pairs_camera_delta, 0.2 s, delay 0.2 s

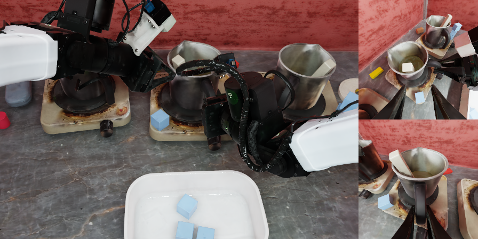R 69 -37 677, -30 -37 88, 95 -23 23, 17. L -32 -99 631, 68 3 73, 56 63 -55, 41. Camera 599, 2 -67 -74

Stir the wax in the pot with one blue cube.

R: position x=+0 y=+0 z=+0 rotation rx=+0.0 ry=+0.1 rz=+0.0 grip=-17 | L: position x=+6 y=-27 z=+13 rotation rx=+2.6 ry=-0.1 rz=-4.1
